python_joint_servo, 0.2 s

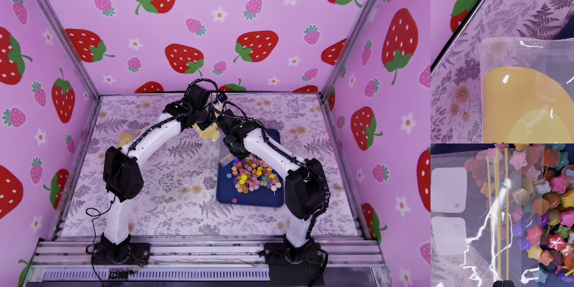R joints 34 102 86 -57 13 83, 354 -117 136, 37 -4 -93, -74 -62 -27, 2. L joints -35 121 114 -41 -6 27, 478 -6 195, 62 -30 -73, -72 -58 -37, 3. Camera -169 -45 979, 55 1 -84, 0 -100 -1
right.servo_j([0.594, 1.786, 1.504, -0.989, 0.232, 1.455])
right.gripper.move(0.002)
left.servo_j([-0.609, 2.108, 1.998, -0.707, -0.103, 0.467])
left.gripper.move(0.003)

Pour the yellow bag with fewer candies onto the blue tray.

right.servo_j([0.645, 1.858, 1.624, -1.115, 0.251, 1.446])
right.gripper.move(0.000)
left.servo_j([-0.554, 2.047, 1.845, -0.677, -0.005, 0.377])
left.gripper.move(0.000)
